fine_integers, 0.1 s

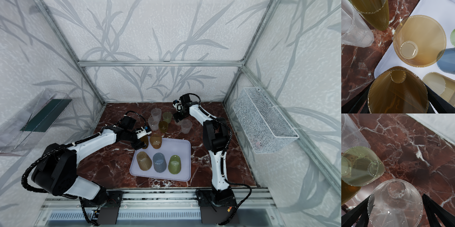R 518 -132 80, 40 27 -88, 58 -81 1, 94. L 307 123 84, 22 -42 -88, -89 -45 0, 75. Camera -48 -59 799, 64 0 -77, 0 -100 0
51787,-13167,8016,-27787,-8923,-7120,9415,30681,12251,8425,24071,-14804,6060,7527

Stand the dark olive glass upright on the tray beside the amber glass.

51248,-12814,6922,-27758,-9049,-6971,9500,30623,12306,7815,24103,-14813,6027,6155
